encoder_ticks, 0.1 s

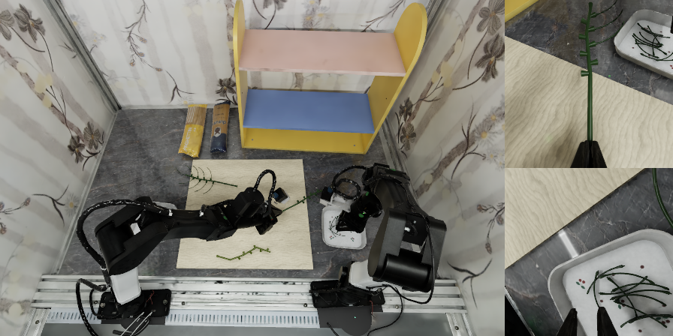R joints -20 82 48 -67 -18 -76, 183 -314 62, -8 36 -93, 79 -54 -28, 16. L joints -58 109 55 17 5 4, 240 -127 57, 32 -73 -60, -92 -40 -1, 4. Camera -123 -50 894, 54 0 -84, -4 -100 -3
1816,2984,2597,1283,1839,1188,16,1387,3291,2679,2246,2110,2093,4

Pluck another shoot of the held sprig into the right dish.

1889,2942,2700,1234,1833,1267,17,1384,3290,2678,2250,2102,2089,0
